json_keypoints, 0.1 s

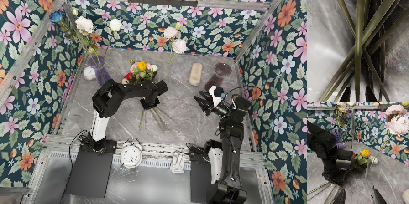R 219 -199 278, 61 78 -11, 79 -62 0, 35. L 265 46 18, 7 7 -100, 50 -87 -2, 21. Camera -183 -6 946, 46 3 -89, 8 -100 1
{"right": {"points": [145.3, -292.7, 290.2, 196.8, -181.6, 277.6, 240.4, -215.6, 277.4]}, "left": {"points": [256.1, 38.2, 137.6, 275.2, 28.2, 17.7, 254.5, 63.9, 18.6]}}

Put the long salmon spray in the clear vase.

{"right": {"points": [145.3, -292.7, 290.3, 197.2, -181.9, 277.7, 240.0, -215.2, 277.5]}, "left": {"points": [253.5, 35.8, 137.5, 273.5, 25.1, 17.8, 252.2, 61.3, 18.4]}}
